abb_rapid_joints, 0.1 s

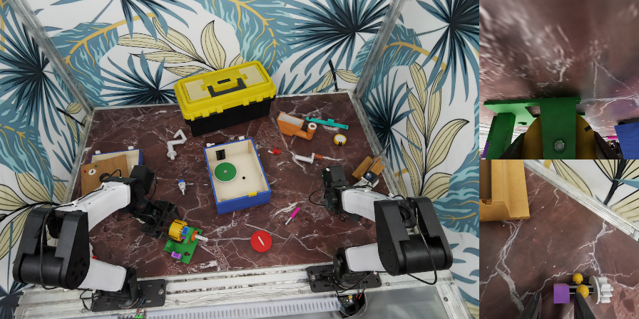R joints 2 77 23 -18 43 50, 212 -415 27, 22 -68 -70, -84 -49 22, 32. L joints -11 84 40 -49 30 -77, 174 183 42, -16 -49 -86, 92 -39 5, 59. Camera -139 -7 882, 55 -3 -84, -8 -100 -1
T_ROB_R: MoveAbsJ [1.5,77.3,22.5,-18.3,43.1,49.8], vmax, fine, tool0;
T_ROB_R: g_MoveTo 31.9;
T_ROB_L: MoveAbsJ [-11.1,83.5,39.7,-49.2,30.2,-76.7], vmax, fine, tool0;
T_ROB_L: g_MoveTo 59.5;

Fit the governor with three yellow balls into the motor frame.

T_ROB_R: MoveAbsJ [1.5,77.3,22.5,-18.3,43.0,49.8], vmax, fine, tool0;
T_ROB_R: g_MoveTo 31.8;
T_ROB_L: g_MoveTo 18.4;
